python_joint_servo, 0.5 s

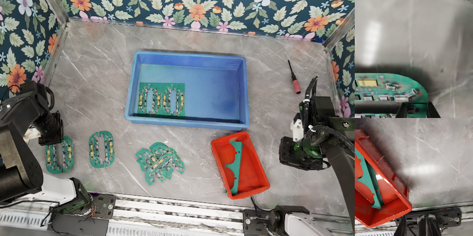R joints 4 67 61 -83 -1 13, 170 -292 153, -1 0 -100, -16 -99 0, 17. L joints 28 90 48 -48 -7 -82, 202 441 26, -8 12 -99, 94 34 -3, 21. Camera -10 16 824, 38 2 -92, 10 -99 2
right.servo_j([0.066, 1.175, 1.071, -1.451, -0.018, 0.230])
right.gripper.move(0.017)
left.servo_j([0.496, 1.566, 0.838, -0.841, -0.123, -1.429])
left.gripper.move(0.021)

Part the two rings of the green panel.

right.servo_j([0.065, 1.176, 1.071, -1.453, -0.017, 0.229])
right.gripper.move(0.018)
left.servo_j([0.569, 1.608, 0.825, -0.796, 0.021, -1.306])
left.gripper.move(0.036)
